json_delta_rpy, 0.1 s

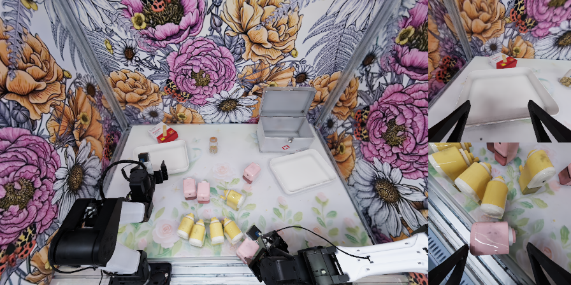R 65 -87 89, 45 42 -79, 71 -70 2, 92. L 389 323 116, 95 11 -28, 11 -99 -1, 93. Camera -62 58 798, 65 -1 -76, -1 -100 0

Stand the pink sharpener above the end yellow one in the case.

{"right": {"position": {"x": 1.4, "y": 1.3, "z": -4.3}, "rotation": {"roll": 0.1, "pitch": -0.1, "yaw": -0.1}, "grip": 1.00}}
